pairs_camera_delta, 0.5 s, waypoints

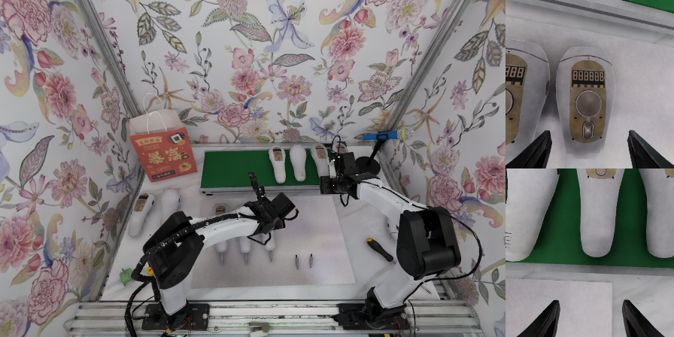R 298 65 951, -3 8 100, 100 -5 4, 61. L 52 187 886, 9 16 98, 98 -20 -6, 72. Camera 875, -1 -64 -76

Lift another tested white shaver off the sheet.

R: position x=-46 y=+48 z=-24 rotation rx=+1.6 ry=+0.7 rz=+0.5 grip=-1 | L: position x=+1 y=-9 z=-13 rotation rx=+0.9 ry=+1.8 rz=-0.9 grip=+1
